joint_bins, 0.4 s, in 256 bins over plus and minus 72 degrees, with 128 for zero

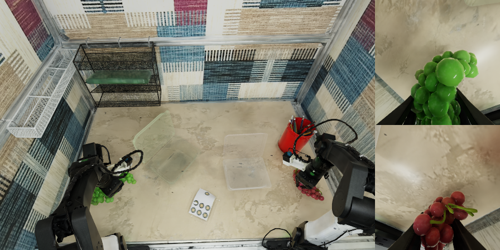R joints -23 89 53 -53 -4 -64, 236 -398 53, 1 4 -100, 65 -76 -2, 45. L joints 15 74 46 -48 6 58, 244 353 85, 24 -3 -97, -67 -73 -14, 59. Camera -113 65 878, 63 -1 -78, -3 -100 -2

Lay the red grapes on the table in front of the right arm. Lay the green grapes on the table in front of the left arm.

128 130 125 134 128 128 238 139 145 125 143 128 139 152
